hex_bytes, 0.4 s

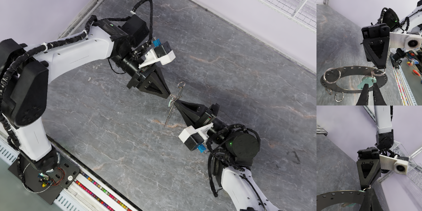R 55 592 170, -82 -11 56, 45 -72 52, 2. L 18 609 209, 75 21 -63, -44 -56 -70, 6. Camera 769, 0 96 27, 100 0 0

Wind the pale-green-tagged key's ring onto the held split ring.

800800800800800800FFF7C18168238128D97E2ED1
